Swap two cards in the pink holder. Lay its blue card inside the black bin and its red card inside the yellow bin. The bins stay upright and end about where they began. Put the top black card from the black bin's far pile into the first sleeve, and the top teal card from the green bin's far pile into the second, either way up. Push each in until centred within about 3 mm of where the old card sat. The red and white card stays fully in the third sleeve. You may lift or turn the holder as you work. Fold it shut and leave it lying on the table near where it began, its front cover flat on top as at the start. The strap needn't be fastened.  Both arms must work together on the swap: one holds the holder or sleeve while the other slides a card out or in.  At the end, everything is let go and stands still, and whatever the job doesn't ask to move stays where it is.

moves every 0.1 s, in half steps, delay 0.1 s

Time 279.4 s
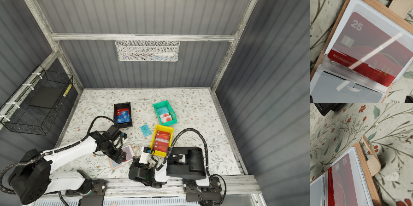C551 R462713318450548572575566508000 L441710318519598502580486442095

R502504498 L496488502509558519500
R502504498 L496488502507558518500
R502504498 L496488504507556518500
R502506498 L498496504505546516500
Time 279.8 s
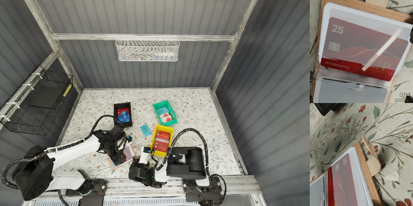C551 R462713318450548572575566508000 L442710318512599502562494422095

R502504498 L500502504503536516500
R502504498 L498502504499524512500
R502504498 L502502506499514510500
R502504498 L504502508500508508500
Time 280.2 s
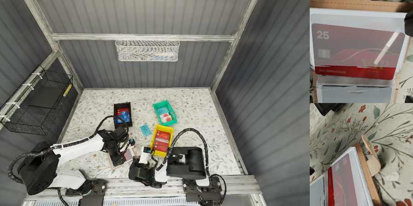C551 R462713318450548572575566508000 L442712318506600501548498412095

R502504498 L506506508500504506500
R502506498 L508506508500502506500
R502504498 L507500510
R502504498 L506494508
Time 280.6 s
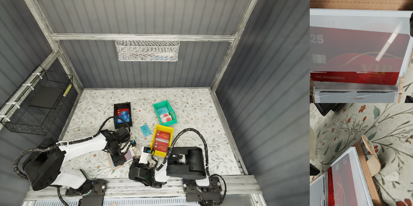C551 R462713318450548572575566508000 L442714318502600500546499411095

R502504498 L506490508
R502504498 L506488508
R502506498 L504488508
R502506498 L504488508
